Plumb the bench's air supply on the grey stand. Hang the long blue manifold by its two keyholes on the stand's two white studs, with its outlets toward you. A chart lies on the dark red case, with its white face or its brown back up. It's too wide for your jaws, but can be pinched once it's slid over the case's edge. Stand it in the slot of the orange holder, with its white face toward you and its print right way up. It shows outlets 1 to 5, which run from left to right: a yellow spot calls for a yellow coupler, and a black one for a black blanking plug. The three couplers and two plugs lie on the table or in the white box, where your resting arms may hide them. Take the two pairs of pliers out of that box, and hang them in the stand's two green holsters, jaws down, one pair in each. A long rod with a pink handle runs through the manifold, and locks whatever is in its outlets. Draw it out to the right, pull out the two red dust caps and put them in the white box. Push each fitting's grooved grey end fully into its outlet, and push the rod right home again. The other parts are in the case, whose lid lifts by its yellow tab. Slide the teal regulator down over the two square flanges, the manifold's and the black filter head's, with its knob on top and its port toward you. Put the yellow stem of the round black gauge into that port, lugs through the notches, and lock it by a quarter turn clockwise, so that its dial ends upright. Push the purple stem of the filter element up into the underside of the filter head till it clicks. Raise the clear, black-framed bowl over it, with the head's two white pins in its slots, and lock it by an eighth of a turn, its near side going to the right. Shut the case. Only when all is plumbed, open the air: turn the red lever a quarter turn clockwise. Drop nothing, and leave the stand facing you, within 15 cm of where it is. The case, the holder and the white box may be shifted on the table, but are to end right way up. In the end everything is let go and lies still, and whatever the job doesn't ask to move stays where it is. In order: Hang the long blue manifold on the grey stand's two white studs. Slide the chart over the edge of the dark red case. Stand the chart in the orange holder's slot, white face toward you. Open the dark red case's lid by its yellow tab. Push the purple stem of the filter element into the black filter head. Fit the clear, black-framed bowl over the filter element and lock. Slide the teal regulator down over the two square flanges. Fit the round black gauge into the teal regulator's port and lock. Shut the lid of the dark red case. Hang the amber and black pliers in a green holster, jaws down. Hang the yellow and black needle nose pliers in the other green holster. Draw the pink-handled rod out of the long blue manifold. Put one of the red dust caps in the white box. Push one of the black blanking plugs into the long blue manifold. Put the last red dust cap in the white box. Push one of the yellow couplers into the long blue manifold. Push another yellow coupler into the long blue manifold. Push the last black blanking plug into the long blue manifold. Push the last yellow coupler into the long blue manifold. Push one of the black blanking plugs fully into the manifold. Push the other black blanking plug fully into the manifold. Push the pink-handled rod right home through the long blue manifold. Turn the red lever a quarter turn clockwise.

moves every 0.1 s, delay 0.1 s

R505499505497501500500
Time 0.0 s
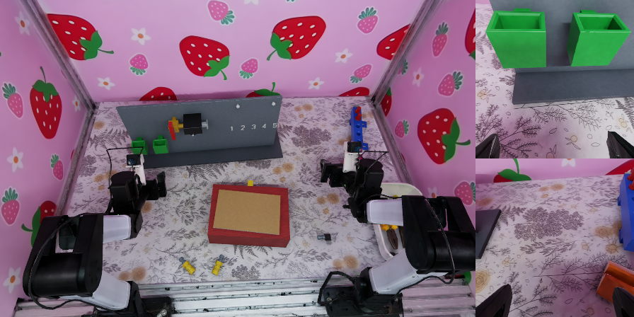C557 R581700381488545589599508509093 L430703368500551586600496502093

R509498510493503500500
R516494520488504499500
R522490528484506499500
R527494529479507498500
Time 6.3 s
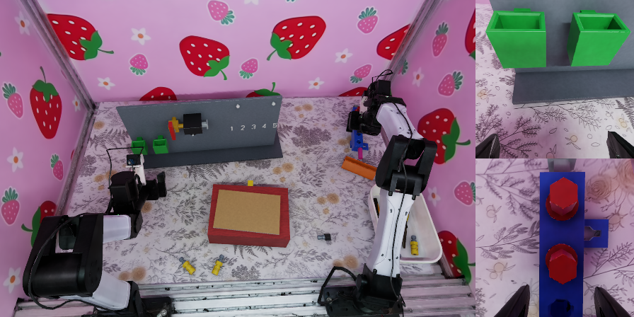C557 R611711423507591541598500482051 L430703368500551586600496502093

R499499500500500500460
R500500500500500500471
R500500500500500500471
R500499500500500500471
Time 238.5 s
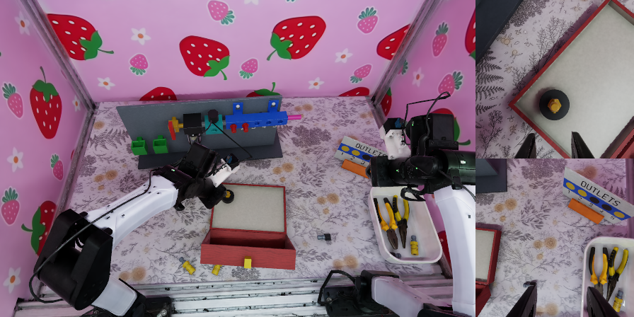C557 R587654344497587549600500505047 L489694350538587532563502422030

hold
R500499502
R500499502
hold
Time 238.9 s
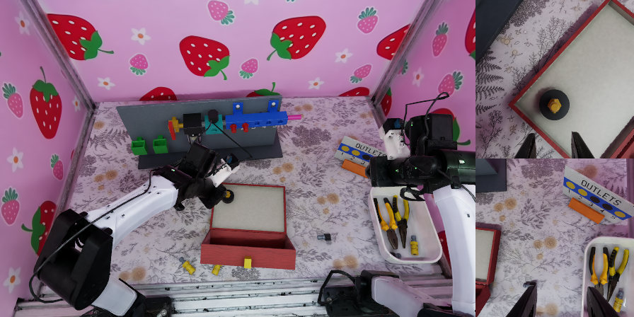C557 R587654344497587550600500505047 L489694350538587532563502422030

hold
hold
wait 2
L504507503
L508514506
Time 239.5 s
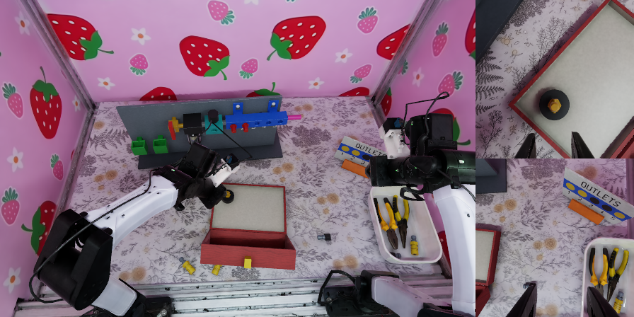C557 R587654345497587550600500505047 L489694350538587532563502422030

L508514506
L507513507
L507508508
L508507509
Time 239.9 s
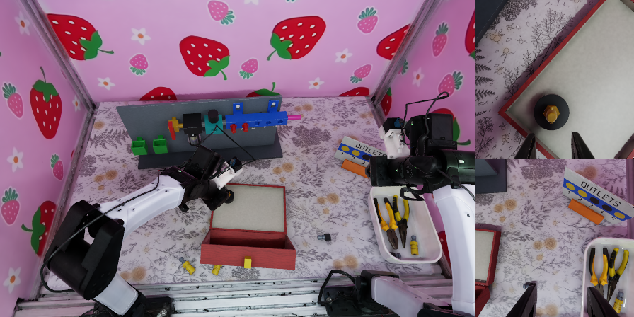C557 R587654345497587550600500505047 L491700351537588531562501422030

L506506507
L505505507
L504504507
L505505506
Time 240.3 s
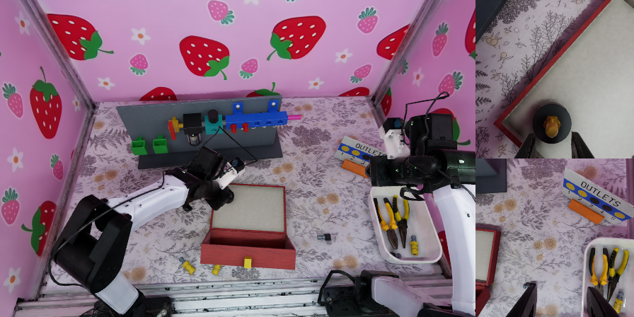C557 R587654345497587550600500505047 L493703352537587531562501422030

L505506506
L505505506
L503503505
L502500504
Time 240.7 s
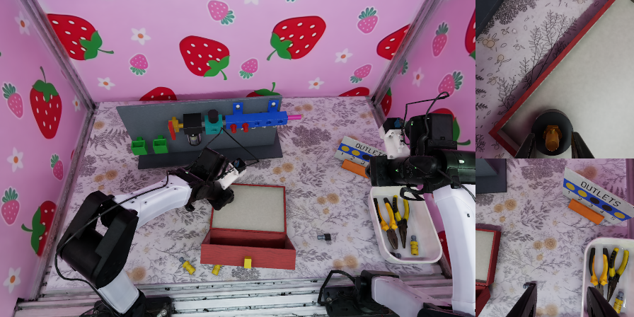C557 R587654345497587550600500505047 L494705353537587531562501422030

L501498503
L501498502
L501498502
L500499502
L500499502
hold
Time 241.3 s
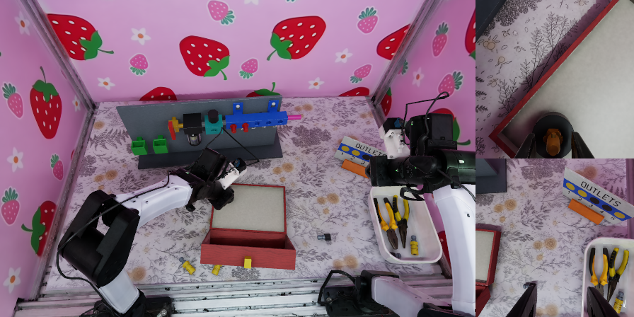C557 R587654345497587550600500505047 L494705353538587532562502422030

hold
hold
L500500500500499500469
L500500500500499500469
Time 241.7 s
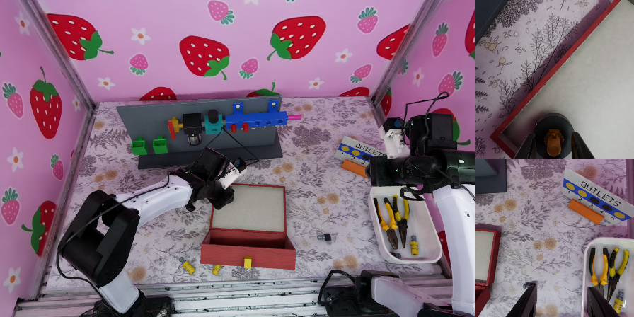C557 R587654345497587550600500505047 L494705354538587532563502422012

L500500500500499500488
L500499500500500500490
L500499500500500500490
L500500500500500500490
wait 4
R493500499502497502500 L500494500
R486499497504494504500 L500490500
R470499494511486509500 L500476500
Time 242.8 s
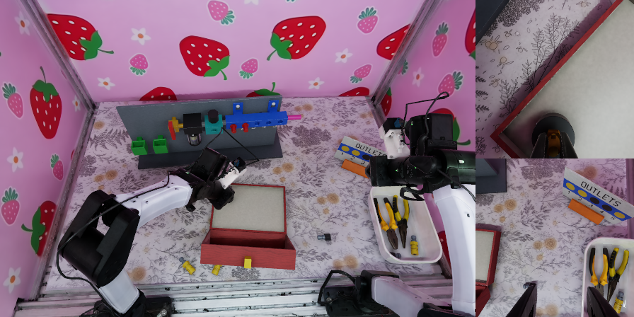C557 R586655344497587550600501506047 L494705354537587532563502423010

R454496491517479514500 L500462499
R440493490523472518500 L499446502499498497490
R433489492526469521500 L498435505499496494490
R430488495527467522500 L495430509494489485490
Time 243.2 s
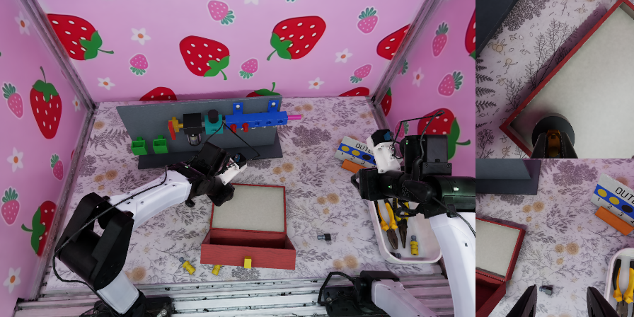C557 R573657339473576559595513527047 L494695355537587532564501423010

R429487496527467522500 L492432509488484477490
R429483496529467523508 L488437510483479470490
R430480495530467524508 L489439508480478466490
R435476495529470524510 L493439502479479463490
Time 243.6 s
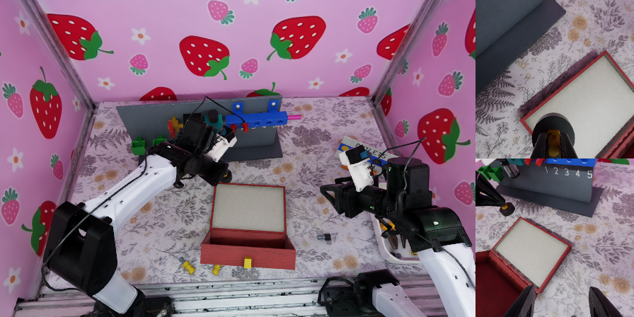C557 R552660335440554559578522559055 L490679361549581532576477440010

R439473494528472523506 L496437499478480461490
R445470494528474522505 L496437492477481460490
R450469493527476521500 L496436488477483459490
R453469492526478520500 L495441479476485458490
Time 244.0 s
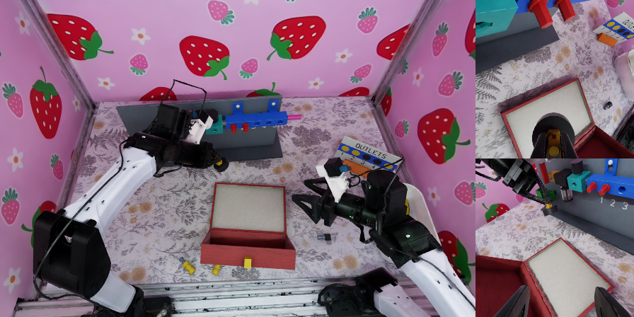C557 R535659333417529548555520581062 L486666362567567530574440469010

R453469490525479520500 L493447472475487458490
R450471488523481518500 L492458459473490458490
R448471487522483518500 L491464453472493459490
R443470487519489515500 L491469445472496460490
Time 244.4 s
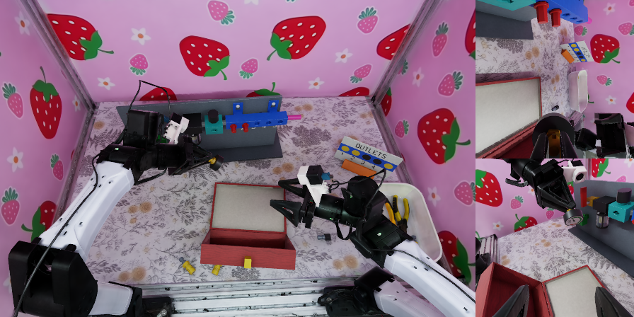C557 R518658329406512531532514594062 L481657352583547529549413501010

R442472489515495512500 L490472440473499461490
R449470496512501510500 L493475449479501468490
R457468508510505510500 L496476460485503475490
R471467515508507510500 L500477478493504484490
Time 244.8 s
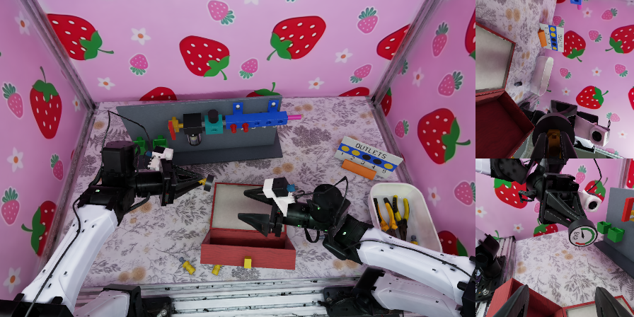C557 R500658324403506522523509597062 L478655336593526525519406528010

R481472515507506508500 L500481489498504490490
R491476509506504507500 L500485494501504494490
R496478505505502506500 L499488496502503496490
R498481502504501505500 L499490496503503497490
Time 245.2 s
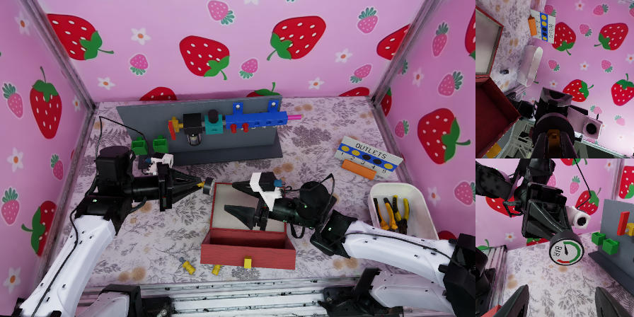C557 R496655327404503527527507596062 L478653335595521523513406532010

R498483501504501505500 L499491496503503497490
R498483501504501505500 L499492497503502498490
R497483501504500505500 L500494497502502498490
R498485500503500504500 L500495498
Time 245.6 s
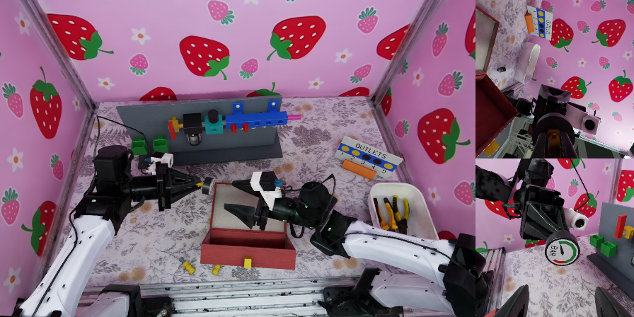C557 R496653327404501527527506596062 L478651334596519522511405530010

R498490501502500503500 L500497499
R499496500
hold
hold
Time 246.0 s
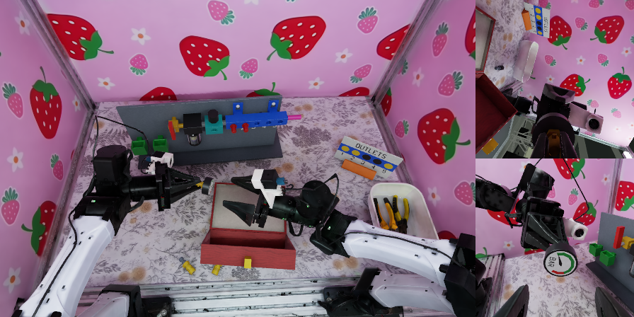C557 R495650327404497527527505596062 L478650334596517521511405529010

R500502500
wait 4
R508502498
R514502496
R519502495
R520506493
R517510494498499497500
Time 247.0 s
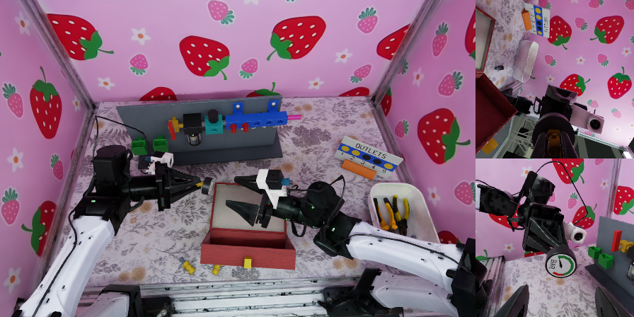C557 R499647327404494528528504596062 L478650334596517521511405529010

R514514494497499496500
R513515495497499496500
R513515495497499496500
R513515495497499496500
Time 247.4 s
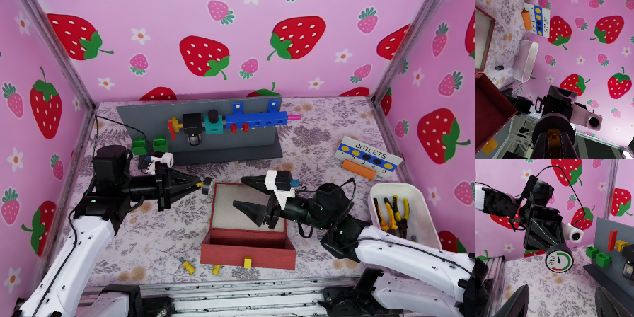C557 R502648326404494528528504596062 L478650334596517521511405529010

R511514495497499496500
R508514495497499496500
R506514496497498496500
R505515497497499496500
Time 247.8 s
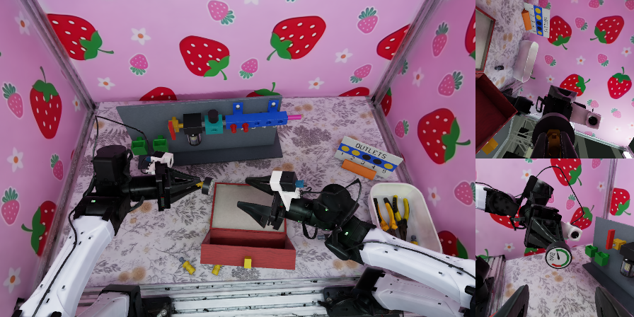C557 R503647325404495528528504596062 L478650334596517521511405529010

R505514497498499497500
R504513497498499497500
R503511497498499498500
R502505498
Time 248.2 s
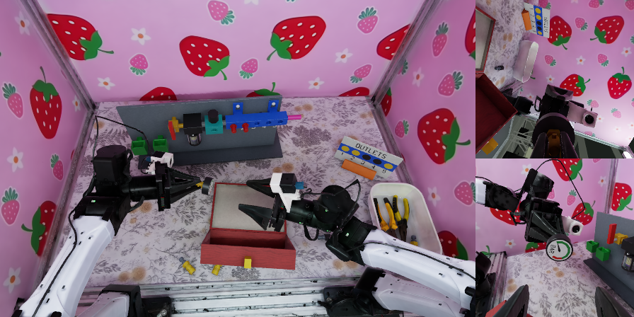C557 R504650325404497528528505596062 L478650334596518521511405529010

R501502499
hold
hold
hold
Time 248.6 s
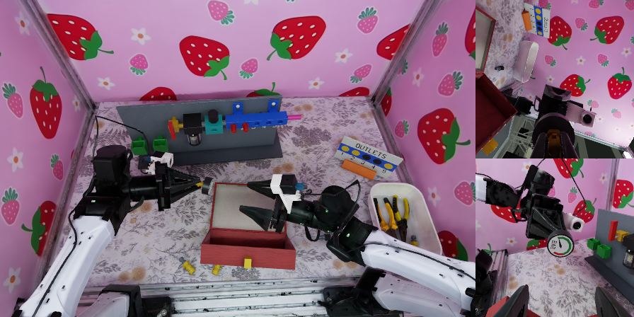C557 R505651325404498527527506596062 L478650334596518521511405529010

R501501501496499501500 L503499500505500500490
R503501501493498502500 L505499500510500500490
R506502502482496505500 L510500500518500499490
R508503501473494508500 L513501500523500498490
R510503501466492511500 L517500501529501497490
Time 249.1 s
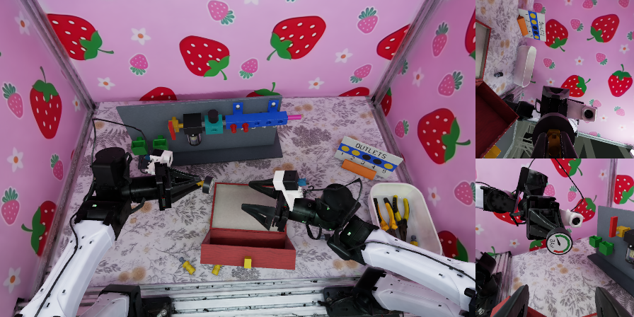C557 R507652326404498526526519595062 L480651334596515524511402518010

R511502499461490513500 L517495503533500497490
R511499499459489515500 L517491504538499497490
R510498498458489515500 L517490505539499496490
R509498498458488516500 L518492505541499496490
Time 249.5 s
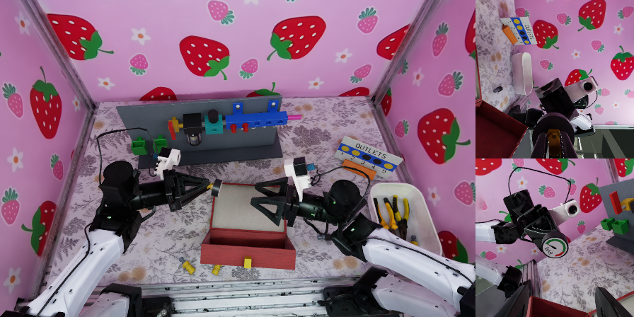C557 R511654328402497522516557580062 L485651333597505525508401488010

R510497498458488516500 L519492505543498496490
R511496499459488516500 L523490503547498496490
R512494498459488516500 L527488502550498495490
R516493499460489517500 L525488501543497495490
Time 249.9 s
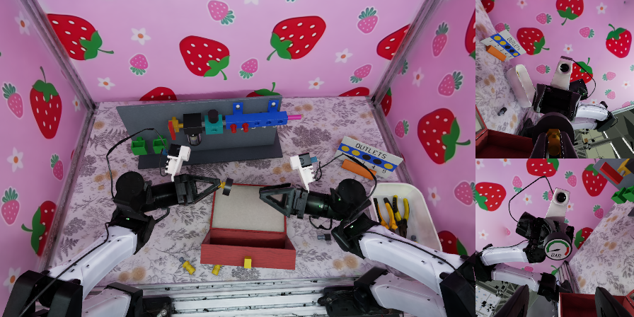C557 R515656330402492517501588548062 L492652335597494522505412453010

R520494500460489517500 L521488500536496495490
R508491501468490515500 L511488500525496496490
R495487501475490513500 L505491500517496497490
R486483498487493509500 L501495501510497498490
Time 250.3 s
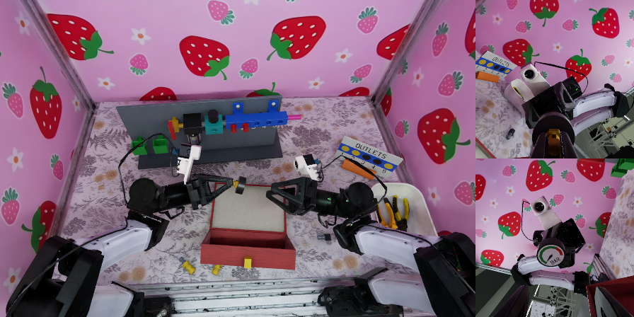C557 R520658332402486515487599509062 L497650334597485520503427432010

R485482499495495507500 L501498501506497499490
R489482501501498505500 L502501501503498500490
R494485505503501504500 L502502502
R496490506503502503500 L502502501
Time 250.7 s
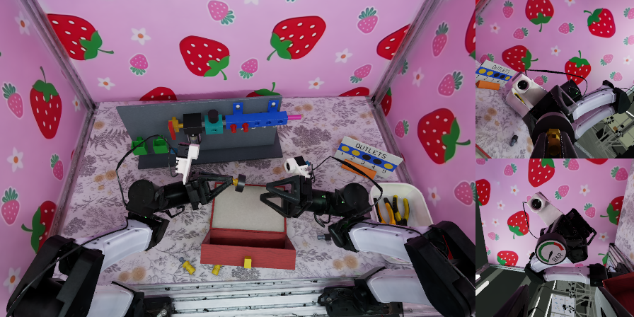C557 R517656330402483510483599502062 L497649335596484521504430429010

R497490505503502503500 L501503501
R497491505503502502500 L501502500
R497491505503502502500 L501502500
R497492504503501502500
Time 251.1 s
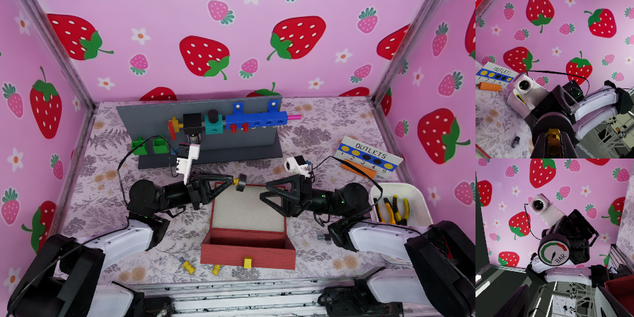C557 R516655331402482511482598502062 L498649335596483522505431428010

R498496503
R499499501
hold
hold
